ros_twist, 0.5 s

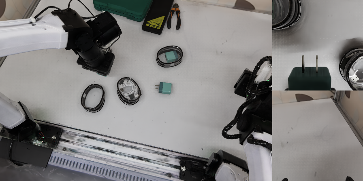R 297 -370 145, 88 -20 -42, -22 -97 0, 59. L 247 114 93, 19 -4 -98, -15 -99 1, 38. Camera -85 -81 698, 42 10 -90, 22 -98 0

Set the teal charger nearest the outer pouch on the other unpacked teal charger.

right_twist: {linear: {x: 0.000, y: 0.000, z: 0.000}, angular: {x: 0.00, y: 0.00, z: 0.00}}
right_gripper: {position: 0.060}
left_twist: {linear: {x: -0.010, y: -0.119, z: 0.000}, angular: {x: 0.01, y: -0.01, z: 0.01}}
left_gripper: {position: 0.027}
